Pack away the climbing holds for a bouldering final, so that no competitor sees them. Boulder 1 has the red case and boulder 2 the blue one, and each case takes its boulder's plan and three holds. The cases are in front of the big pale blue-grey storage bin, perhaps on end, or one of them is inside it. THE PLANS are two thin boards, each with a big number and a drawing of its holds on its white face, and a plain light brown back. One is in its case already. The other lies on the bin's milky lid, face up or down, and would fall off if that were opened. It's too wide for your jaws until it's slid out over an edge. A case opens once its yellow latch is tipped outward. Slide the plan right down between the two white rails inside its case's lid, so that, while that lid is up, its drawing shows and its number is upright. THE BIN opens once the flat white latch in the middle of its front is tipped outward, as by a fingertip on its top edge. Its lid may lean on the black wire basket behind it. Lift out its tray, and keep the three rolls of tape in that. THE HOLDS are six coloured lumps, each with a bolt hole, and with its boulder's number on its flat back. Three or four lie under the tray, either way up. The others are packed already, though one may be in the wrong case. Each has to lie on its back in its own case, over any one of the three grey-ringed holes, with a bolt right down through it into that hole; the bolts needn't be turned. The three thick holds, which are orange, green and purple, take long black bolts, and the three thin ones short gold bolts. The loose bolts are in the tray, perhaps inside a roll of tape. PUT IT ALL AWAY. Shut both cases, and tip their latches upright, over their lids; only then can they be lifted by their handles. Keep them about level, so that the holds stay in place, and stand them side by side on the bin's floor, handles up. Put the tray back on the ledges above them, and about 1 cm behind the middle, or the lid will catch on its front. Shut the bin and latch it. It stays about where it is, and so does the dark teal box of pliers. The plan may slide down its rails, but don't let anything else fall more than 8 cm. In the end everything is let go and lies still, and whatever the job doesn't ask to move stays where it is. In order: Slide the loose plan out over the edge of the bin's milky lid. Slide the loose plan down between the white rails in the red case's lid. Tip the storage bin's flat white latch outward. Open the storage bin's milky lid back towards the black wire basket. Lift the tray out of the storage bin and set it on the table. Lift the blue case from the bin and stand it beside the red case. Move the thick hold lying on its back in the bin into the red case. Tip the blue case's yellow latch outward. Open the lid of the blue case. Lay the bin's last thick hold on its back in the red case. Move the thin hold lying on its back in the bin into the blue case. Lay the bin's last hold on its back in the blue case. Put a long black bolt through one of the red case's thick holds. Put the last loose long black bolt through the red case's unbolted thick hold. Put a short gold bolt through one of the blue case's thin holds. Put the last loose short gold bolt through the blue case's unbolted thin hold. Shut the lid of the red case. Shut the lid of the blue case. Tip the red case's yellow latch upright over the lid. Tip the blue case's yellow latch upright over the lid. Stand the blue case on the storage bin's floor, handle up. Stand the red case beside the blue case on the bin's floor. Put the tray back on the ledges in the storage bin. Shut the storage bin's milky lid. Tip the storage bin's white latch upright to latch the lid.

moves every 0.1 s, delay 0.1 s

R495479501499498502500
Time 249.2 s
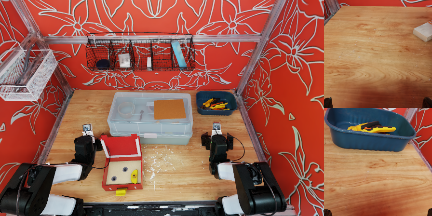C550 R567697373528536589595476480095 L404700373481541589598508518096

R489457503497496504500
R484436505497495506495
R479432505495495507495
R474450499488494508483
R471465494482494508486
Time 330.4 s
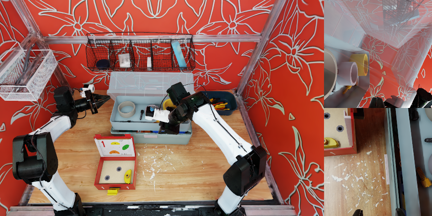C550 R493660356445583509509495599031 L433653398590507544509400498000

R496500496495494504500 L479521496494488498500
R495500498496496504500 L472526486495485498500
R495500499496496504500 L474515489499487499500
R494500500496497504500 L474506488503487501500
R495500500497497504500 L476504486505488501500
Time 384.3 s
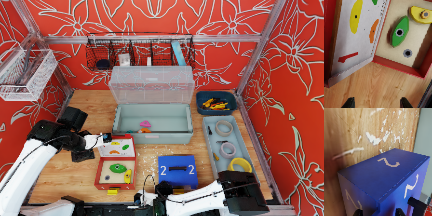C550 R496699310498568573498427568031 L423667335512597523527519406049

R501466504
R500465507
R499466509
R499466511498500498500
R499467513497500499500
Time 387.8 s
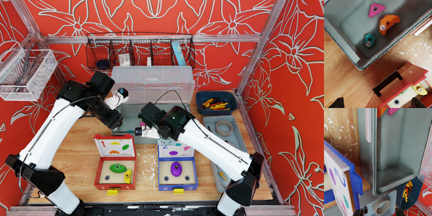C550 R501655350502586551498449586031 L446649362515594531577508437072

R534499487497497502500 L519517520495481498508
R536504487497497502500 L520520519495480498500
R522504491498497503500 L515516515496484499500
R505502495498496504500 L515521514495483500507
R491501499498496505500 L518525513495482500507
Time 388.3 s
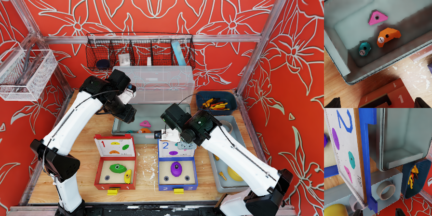C550 R518654345505587550499450587031 L454655370512595527588502453080

R487502501498496505500 L520529513494482500500
R488502501498497504500 L521536512493481501507
R488502501498498504500 L520537513494480501506
R488502501498498504500 L519536513495479501500
R490502501498498504500 L517537515495479501500
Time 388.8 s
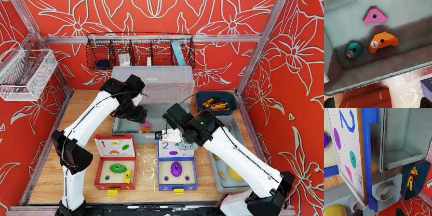C550 R517654345502587549498451587031 L463668373507598520596499470091

R492501501499498503500 L515535517495480501500
R495500501 L511532516496482501500
R498500501 L508527512496485501500
L504523507497489501500
L503519505498492501500
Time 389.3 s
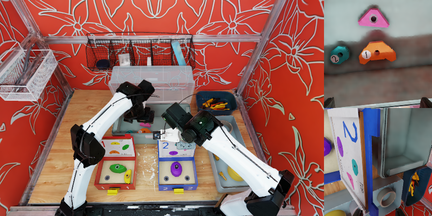C550 R515655345499588548497452588031 L469680378503599515599498490091

L501518504498494501500
L500520502498495502500
L499523501497496502500
L499523500496497503500
L499520501497497502500
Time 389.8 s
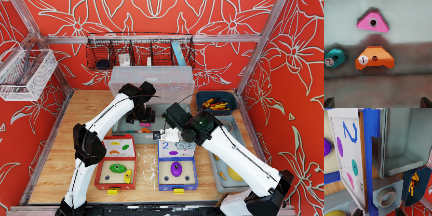C550 R515655345498588548497452588031 L470683380504599515600497495091

L500520501497497502500
L499518500497498502500
L499516499497498502500
L498515498496498503500
L498514497496498503500
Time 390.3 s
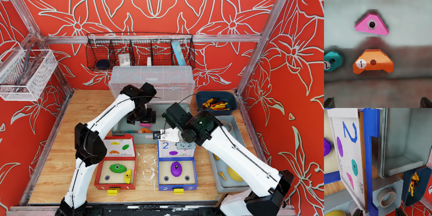C550 R515655345499588548497452588031 L471685381504599515600497496091

L497513497496499503500
L497510497497499502500
L497507497498499502500
L498506497
L498505497
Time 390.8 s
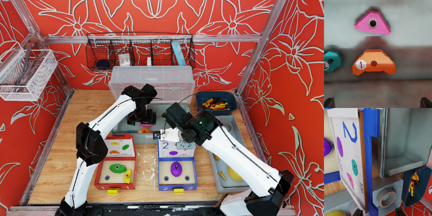C550 R515655345499588548497452588031 L470688381503599514600498497091

L498503498
L498503499
hold
hold
hold
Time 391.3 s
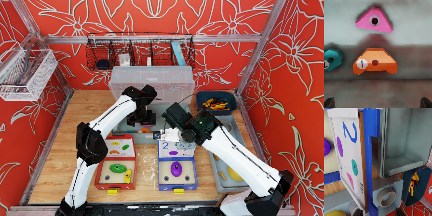C550 R515655345499588548497452588031 L470689380502599512600499498091

hold
R494496495498499507500 L501508503499500500500
R488492491496498515500 L502517504498500500500
R486488488494497522500 L501525504496499500500
R485482486493496527500 L501529503496499500500
R485480485492495529505 L501527504497499499500
R482481484492493529505 L501525505498499497500
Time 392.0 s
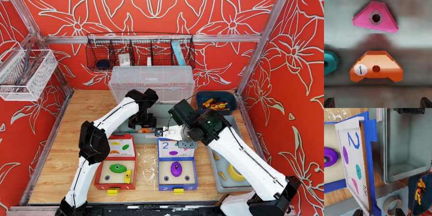C550 R514652344485588544505456590032 L470697380499600508600502498091

R480482484492492529505 L502523506500499496500
R479482483492491530500 L502523506501499496500
R480482483491491530500 L503521506501500496500
R479481483492490530500 L504517507502500496500
R478479483492490530505 L504514507502500495500
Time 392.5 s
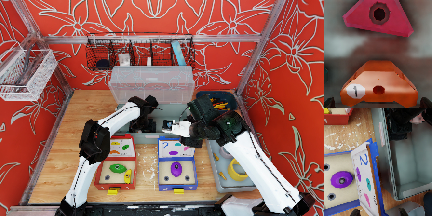C550 R513646341456582536516467593036 L469708380498600506600502498091

R479478482492490531505 L503514505502500496500
R480478483493490530500 L502508503501500496500
R481478484493491528500 L502501504502500496500
R481478484494491527500 L503496504502500496500
R483477485494491526500 L502494504502500496500
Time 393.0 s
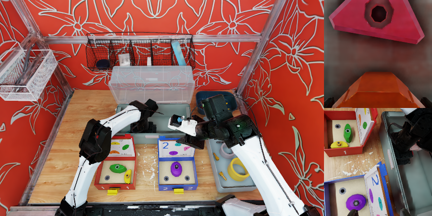C550 R510642338432568527519480596040 L469714380498600506600502498091

R485478485494492526505 L502492504501500496500
R486477486494492526505 L502492503501500496500
R486477485494492526500 L502491503501500496477
R487476486494492526500 L502491503501500497477
R488475486494492526500 L502491503501500498487
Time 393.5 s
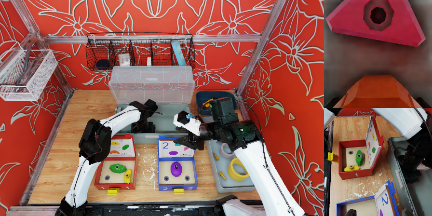C550 R508638336417552521519490598045 L469714380499600506600501499081

R489475486494492525500 L501491502502500498489
R489474486494492525505 L501491503502500498489
R490474485495492525505 L501492503502500499489
R491474485495492525500 L501493502
R492473485495492525500 L502496501
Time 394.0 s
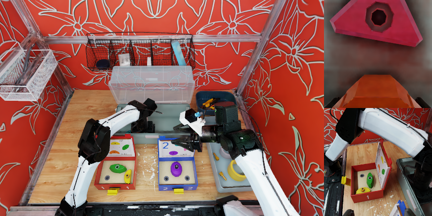C550 R505634333405528515517504598049 L469713381501600507600499499080

R493472485496492524500 L502497501
R494471485496492524500 L501497501
R494469484496492525505 L500489498
R494467481497491527505 L498482496
R495465480497491528505 L499473498
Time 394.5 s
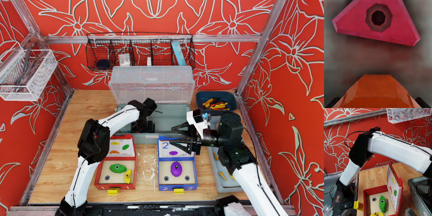C550 R504630331401502512512517598052 L469712380501600507600499499080

R495462477498491529500 L501468501501500500490
R495461479498492530500 L501463501503500501490
R495462483497493531500 L498461496503500502490
R486466488499496525500 L496460490503501502490
R477472491501498518500 L495457490504500501490
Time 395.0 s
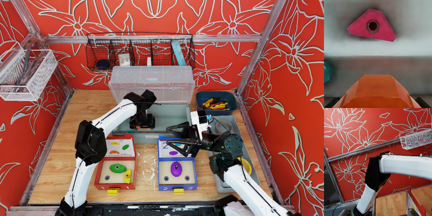C550 R500624328403476505499525597055 L470699382504599512600496499080

R481479494501500511500 L496468491
R491482496502502507500 L498469488500502497490
R499484498502504505500 L500471484498503493490
R500487496502502504500 L502469480496505490490
R501489494502501503500 L505463479496505486490
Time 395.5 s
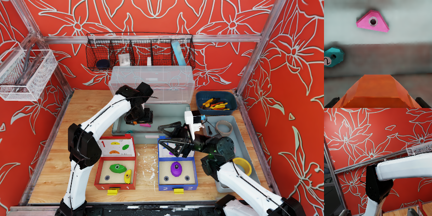C550 R494620326407464503493527596055 L469682378509598516600491497080

R500490496502501502500 L505461480495505484490
R500491496 L504466483495504484490
R500492496 L505466483495502483490
R500491495 L507466481495501481490
R500492496 L508469484495500483490
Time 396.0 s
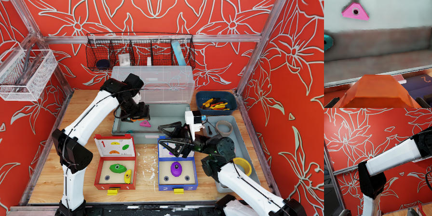C550 R494619326407463504494526596055 L470666372528595514596472494080

R500494497 L508466483495499481490
R500498499 L509465483495497480490
L508472485494497482490
L509471482494497481490
L510472479492497480490
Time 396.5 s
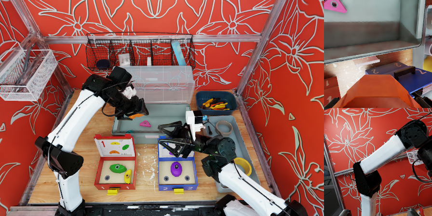C550 R494617325408462504494525597055 L470650366548587514588452496079

L510479482492497482490
L512476482493497481490
L513474481493496479490
L513478484493497481490
L513475481494497479490
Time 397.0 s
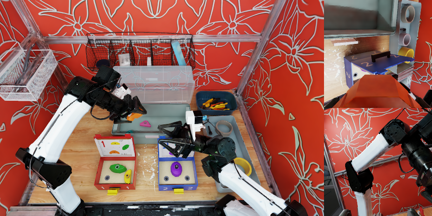C550 R494617325408462504494525597055 L471639356564576511576435504079

L514473480494496478490
L513479483495497480490
L513474482496497478490
L515472479496497476490
L515479485496498480490
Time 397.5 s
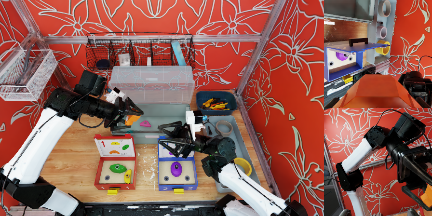C550 R494617325408462504494525597055 L471630345578561513560421511079

L515475483496499478490
L516472480496499475490
L515481486496500481490
L517476483496501478490
L519473484497501476490
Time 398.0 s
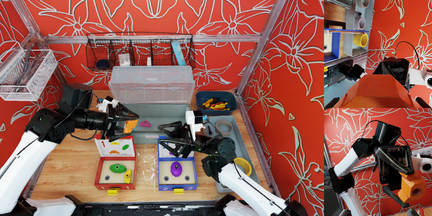C550 R494617325408462504494525597055 L472622334589543516540410518079

L518484488496502481490
L519480488497502480490
L520478491499501480490
L520483490498502481490
L516484496499501485490
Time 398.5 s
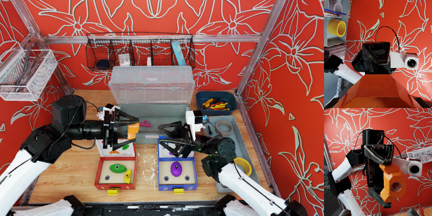C550 R494617325408462504494525597055 L475618326596526514522405522079

L515484501500499486490
L515487502500499487490
L515492501500499488490
L514491502500499489490
L513490502501499489490
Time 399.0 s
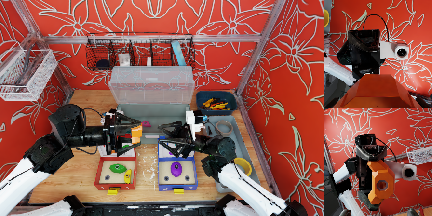C550 R494617325408462504494525597055 L479615321598512512509404525079

L513490502501499490490
L512491501501499490490
L511492502501499492490
L509494505501499493490
L507495506502499495490
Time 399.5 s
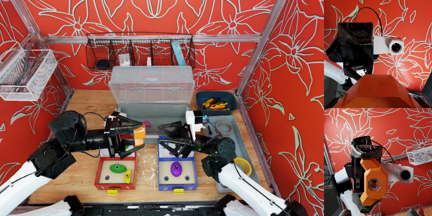C550 R494617325408462504494525597055 L481613319599504512501404526079

L507497507502499496490
L507498506501500497490
L507499506501500497490
L506499505
L505500504
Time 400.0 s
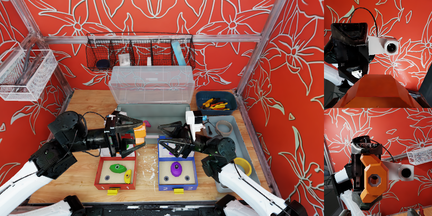C550 R494617325408462504494525597055 L482612320599501513498403526079

L503499502
L501498500
hold
hold
hold
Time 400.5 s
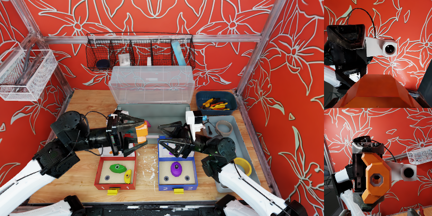C550 R494617325408462504494525597055 L483612320599499513496403525079

hold
R486495501
R475491502499500499500
R475490504
R477488511500504499500
R480489512500506499500
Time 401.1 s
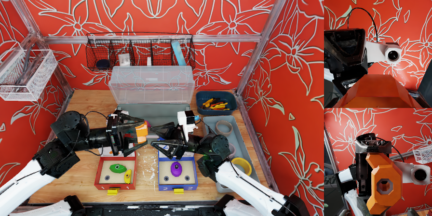C550 R488616323407463500490525596055 L483612320599499513496403525079

R479490511499505499500
R482490510499505500500
R488492511500505500500
R490493511500504500500
R491492509501504500500
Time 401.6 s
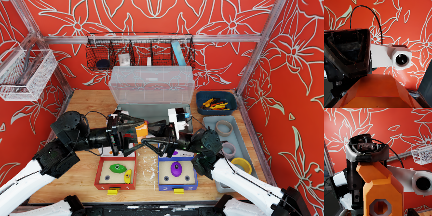C550 R481615324407464503493527596055 L483612320599499513496403525079

R491490507
R491490506
R490490507
R492492507
R495492505
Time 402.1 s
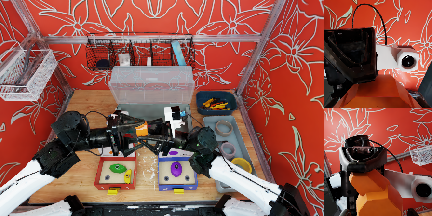C550 R478614325406465504494526596055 L483612320599500513497403525079

R498492504
R499491503
R499491503
R500490503
R500490502
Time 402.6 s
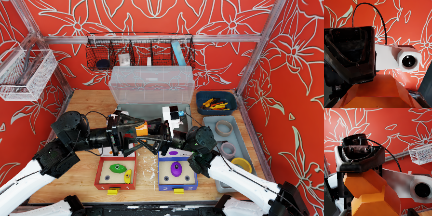C550 R477614325406465504495527596055 L483612320599500513497403525079

R500492502
R499497502
R499500502499500500468
R499501501499500500468
R499501501499500500483
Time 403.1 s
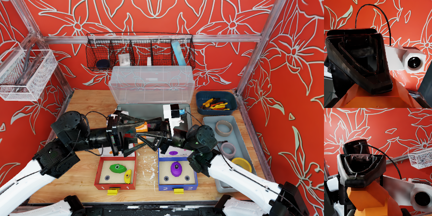C550 R477611326407464505495525597040 L483612320599500513497403525079

R499501501500500500486
R499501501500500500486
R499501501500500500486
hold
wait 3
L501499500500500500518
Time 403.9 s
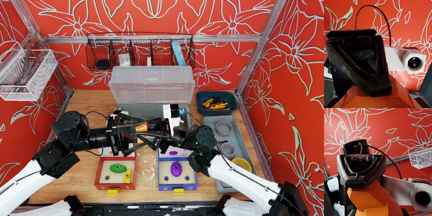C550 R477611326407464505495526596038 L483612321599500513497403525079

L501499500500500500518
L501499500500500500513
R503496497
R504494496
R504494496
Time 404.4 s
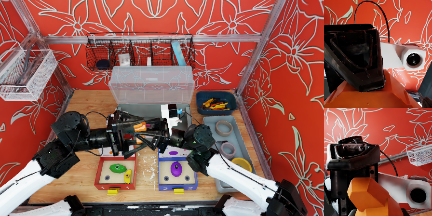C550 R476613327406465506496527596038 L483612320599500513497403526095

R504494496 L485499499
R504494496 L470499496
R503496497 L457500493
R501498499 L466504490
L473518492502504509500
R499503500 L477533496504505517500
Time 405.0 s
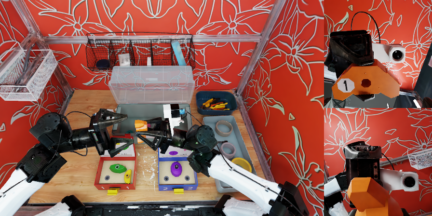C550 R477611326407463505496525597038 L471609320598497517493402521095

R499502500 L475545503506504523500
R499502500 L476547502509505525500
R499502500 L477547499511507526500
R499502500 L475548498511507527500
R499502500 L472547498511507527500
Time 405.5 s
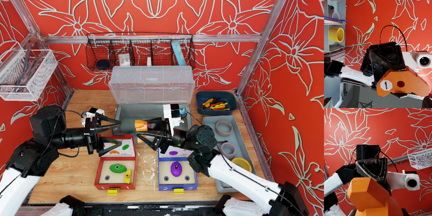C550 R477611326407463505496525597038 L463620324597518519516402512095

R499502500 L469545496511508527500
R491514500503497493490 L466543495511508526500
R483526499507495486490 L464541495511508526500
R484525500506495487490 L473530491508507520500
R482528499508495485490 L472526491508508520500
